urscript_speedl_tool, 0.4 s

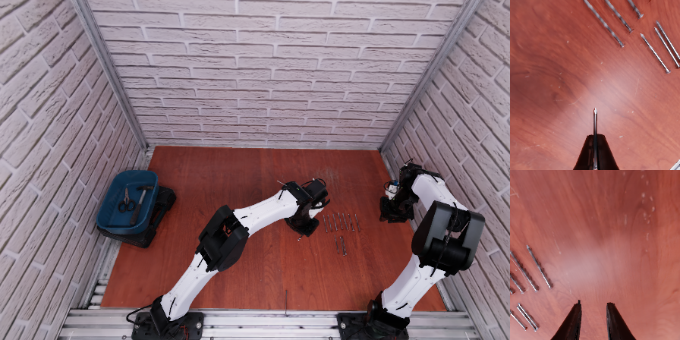R 505 812 433, -1 100 -1, 96 0 -27, 22. L 199 822 387, 29 96 -2, 68 -22 -70, 2. Camera 887, 2 78 63, 100 -3 0

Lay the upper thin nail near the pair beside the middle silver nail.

speedl(in_tool([0.000, 0.000, 0.000, 0.00, 0.00, 0.00]), a=5) # right
rq_move(192) # right
speedl(in_tool([0.043, 0.088, 0.040, -0.12, 0.06, -0.68]), a=5) # left
rq_move(255) # left
